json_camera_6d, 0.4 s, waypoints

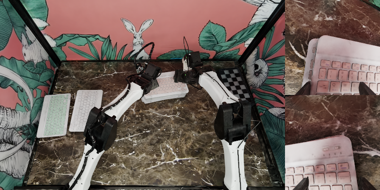R 211 -94 956, -19 1 98, 98 8 19, 67. L 25 -58 933, 7 -10 99, 91 -39 -10, 66. Camera 865, -2 -48 -88
{"right": {"position": [0.211, -0.094, 0.956], "rotation": [0.080, -0.997, 0.022, 0.978, 0.082, 0.193], "gripper": 0.067}, "left": {"position": [0.025, -0.058, 0.933], "rotation": [-0.398, -0.915, -0.062, 0.915, -0.391, -0.103], "gripper": 0.066}}

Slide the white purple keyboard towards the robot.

{"right": {"position": [0.236, -0.104, 0.939], "rotation": [0.061, -0.997, 0.046, 0.973, 0.069, 0.218], "gripper": 0.066}, "left": {"position": [-0.016, -0.062, 0.919], "rotation": [-0.401, -0.914, -0.062, 0.915, -0.397, -0.070], "gripper": 0.066}}
